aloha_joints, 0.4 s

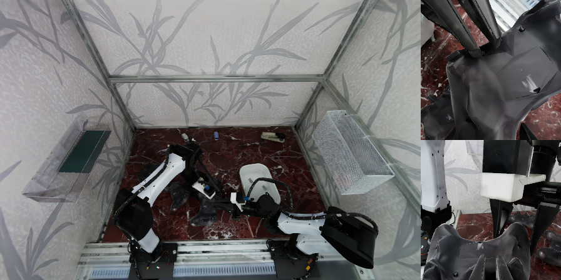R joints 53 77 15 64 -27 0, 149 25 200, 17 99 3, 99 -17 1, 9. L joints -29 97 84 -84 31 105, 198 90 174, -35 -40 -85, -73 68 -2, 53. Camera -82 64 912, 62 -2 -79, -2 -100 0
[-0.504, 1.689, 1.465, -1.465, 0.549, 1.835, 0.57, 0.921, 1.351, 0.256, 1.120, -0.478, -0.006, 0.09]

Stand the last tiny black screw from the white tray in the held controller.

[-0.503, 1.688, 1.466, -1.467, 0.556, 1.830, 0.13, 0.882, 1.222, 0.210, 1.104, -0.500, 0.001, 0.08]
